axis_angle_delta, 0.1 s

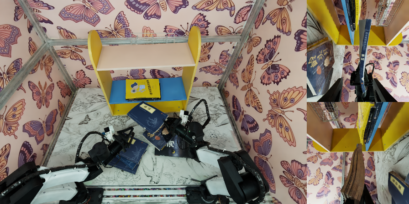R 316 -102 202, 66 75 -1, -1 0 -100, 10. L 249 60 191, 77 -64 -3, 2 -2 100, 50. Camera -130 -55 882, 64 0 -77, -1 -100 -1

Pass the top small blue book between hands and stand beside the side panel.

right position: 0.0 0.0 -0.3; rotation: -0.22 0.63 -0.74 0.6; gripper: 0.0
left position: 0.0 -0.3 0.7; rotation: -0.61 -0.63 -0.49 0.9; gripper: 4.9
